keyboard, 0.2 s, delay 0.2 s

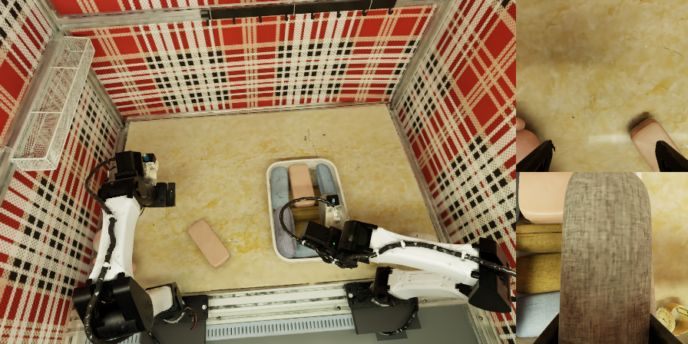R 196 844 292, 8 84 54, 99 -11 2, 61. L -317 801 391, -1 91 40, 100 0 3, 89. Camera 977, -2 86 51, 100 2 0

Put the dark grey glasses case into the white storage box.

R> d3 f21 w1 l3 x41 L> a18 f3 s1 x1
